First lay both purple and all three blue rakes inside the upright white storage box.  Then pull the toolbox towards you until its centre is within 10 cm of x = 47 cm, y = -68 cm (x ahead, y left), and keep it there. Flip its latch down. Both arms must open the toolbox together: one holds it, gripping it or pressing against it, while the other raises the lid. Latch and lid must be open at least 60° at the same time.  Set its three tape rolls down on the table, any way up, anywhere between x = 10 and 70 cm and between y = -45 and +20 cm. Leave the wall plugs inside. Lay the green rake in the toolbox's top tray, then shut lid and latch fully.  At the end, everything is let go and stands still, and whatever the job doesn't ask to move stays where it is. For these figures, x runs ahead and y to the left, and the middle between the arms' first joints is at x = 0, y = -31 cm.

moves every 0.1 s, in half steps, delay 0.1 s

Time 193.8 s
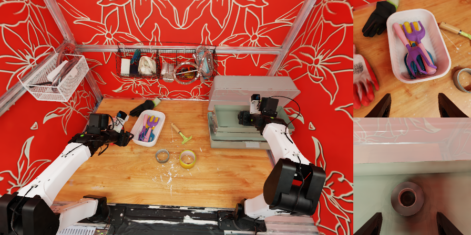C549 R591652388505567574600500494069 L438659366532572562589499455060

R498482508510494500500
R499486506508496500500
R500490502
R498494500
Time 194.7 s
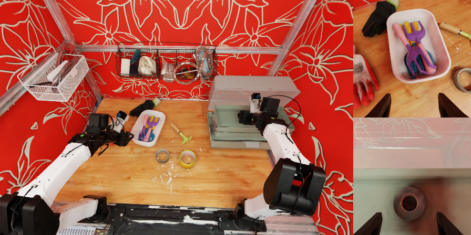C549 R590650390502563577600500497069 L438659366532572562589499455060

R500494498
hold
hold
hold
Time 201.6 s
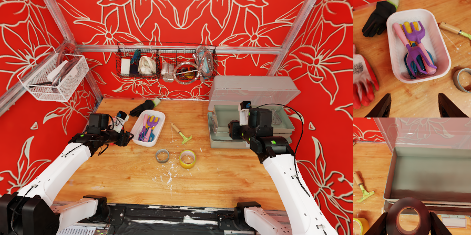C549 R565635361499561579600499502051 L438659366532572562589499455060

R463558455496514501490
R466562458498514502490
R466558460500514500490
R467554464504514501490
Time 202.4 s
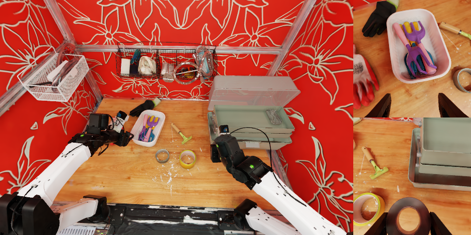C549 R545655344499566575600497504051 L438659366532572562589499455060

R468548468507516504490
R468550468507516504490
R468556468508518502490
R470556469508518502490
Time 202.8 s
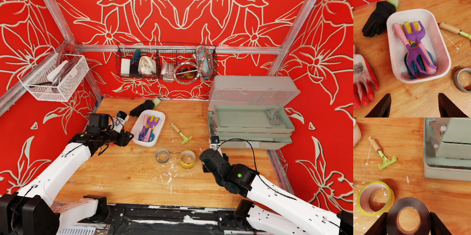C549 R537663337498565576600498505051 L438659366532572562589499455060

R470554469508518502490
R470552471507518504490
R470552469509516504490
R470554469509514504490
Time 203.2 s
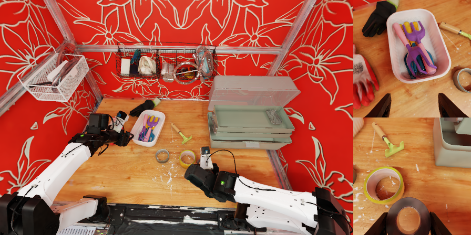C549 R529673331499566575600497503051 L438659366532572562589499455060

R471554467510514502490
R476556472510514502490
R480554479510514502490
R490538490509512504490
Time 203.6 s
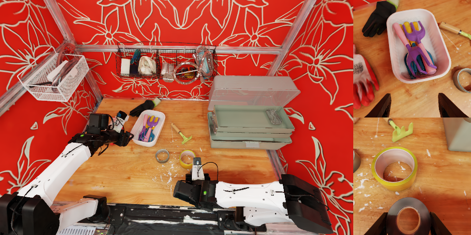C549 R521683324501566575600496502051 L438659366532572562589499455060

R500534498509510504490
R510530502510508502490
R516532504511506498490
R516530504510506494490
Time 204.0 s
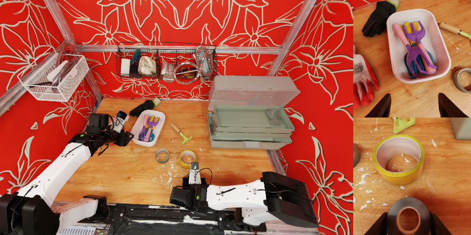C549 R519689323501566575600500499051 L438659366532572562589499455060

R513524505510504494490
R515514505510504494490
R518512504508502494490
R520514504508502494490
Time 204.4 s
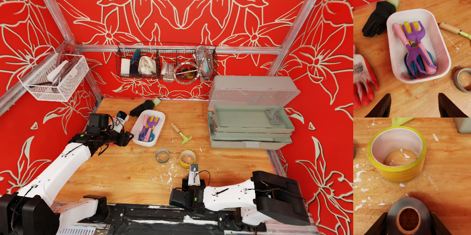C549 R518692323501565576600501498051 L438659366532572562589499455060

R522520503508502492490
R522522503507502489490
R522516503507502489490
R520508504508502492490
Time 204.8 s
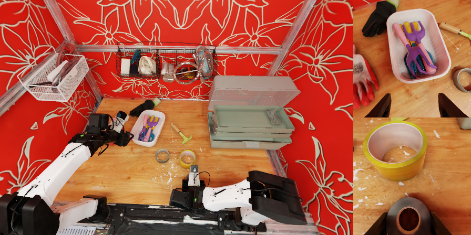C549 R518695323501565576600501498051 L438659366532572562589499455060

R522504503508502492490
R524504503508502490490
R524504503507502489518
R524504503507502489518
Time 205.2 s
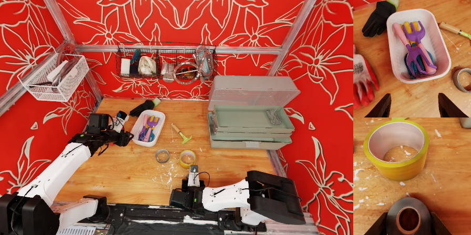C549 R518695323500565576600502498053 L438659366532572562589499455060

R520502502506502491514
R514502501504502493500
R508500500
R506500499
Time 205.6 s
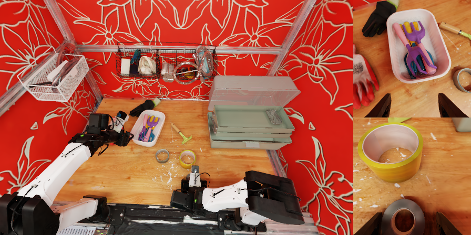C549 R520695323503562578600500497068 L438659366532572562589499455060

hold
hold
hold
hold
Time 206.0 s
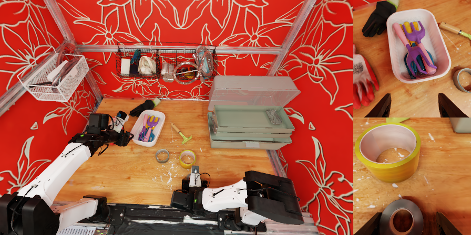C549 R521695323504562578600498496068 L438659366532572562589499455060

hold
hold
R496474489
R497446479
R490422490497496503500
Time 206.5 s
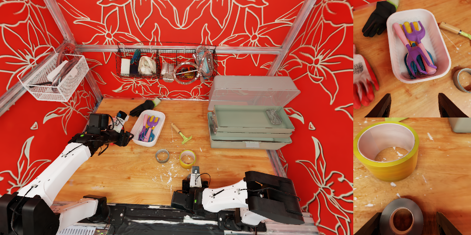C549 R521695322505562578600497497068 L438659366532572562589499455060

R486410507495494505500
R490424535491490502500
R488442553486486497500
R480454563482480496500
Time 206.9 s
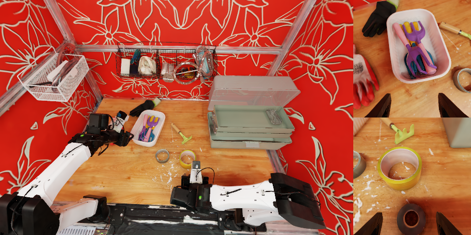C549 R520682324501563578600501498068 L438659366532572562589499455060

R463454563482472498500
R451450565483468504500
R446448568482464508500
R443450571483464511500
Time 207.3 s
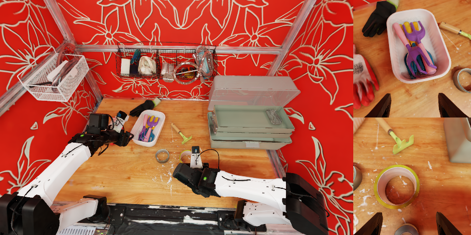C549 R520676335500569572600497502068 L438659366532572562589499455060

R442456575483464511500
R440468577485462511478
R441476579485462511478
R443480581485462513487
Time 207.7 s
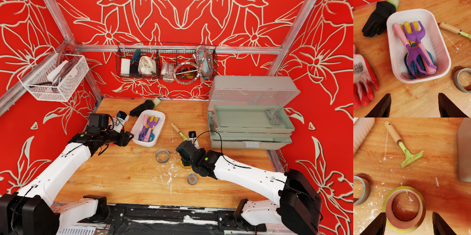C549 R517672348493576565599499512053 L438659366532572562589499455060

R440478585486462515500
R441482587488464516500
R444488586490464516500
R446494584491464514500
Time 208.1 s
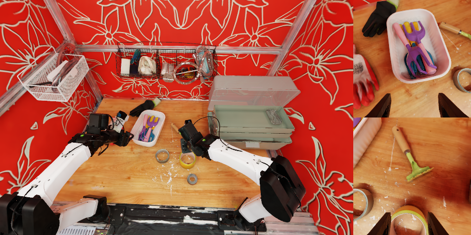C549 R513672361485581556598503522046 L438659366532572562589499455060

R448496585489466514500
R450496585489466514500
R453498584488466516500
R457504581486464515500
